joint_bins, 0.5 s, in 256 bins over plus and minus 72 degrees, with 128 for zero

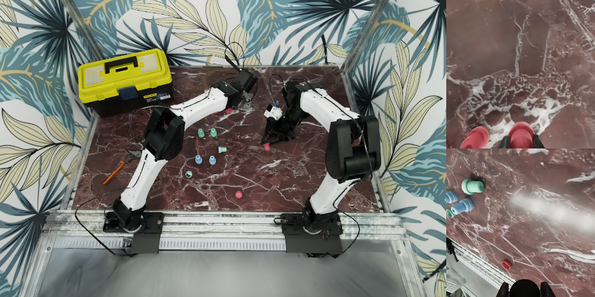R joints 11 98 72 -69 -32 3, 265 -160 110, -20 51 -84, 6 -85 -53, 24. L joints -43 138 120 -37 -16 -24, 473 -73 79, 58 -17 -80, -25 -97 2, 16. Camera -159 -24 879, 46 2 -89, 1 -100 -2

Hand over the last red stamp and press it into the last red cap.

128 128 128 128 128 128 0 128 135 129 127 128 128 0
